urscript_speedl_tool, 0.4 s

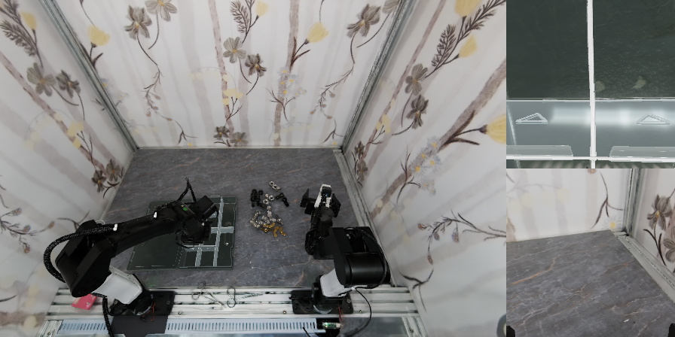R 269 759 491, 26 14 96, 97 0 -26, 93. L -205 836 337, 3 99 10, 100 -3 -2, 2. Camera 887, 0 77 64, 100 0 0

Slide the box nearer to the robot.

speedl(in_tool([0.000, 0.000, 0.000, 0.00, 0.00, 0.00]), a=5) # right
rq_move(0) # right
speedl(in_tool([-0.013, 0.009, -0.003, 0.01, 0.00, -0.03]), a=5) # left
rq_move(255) # left
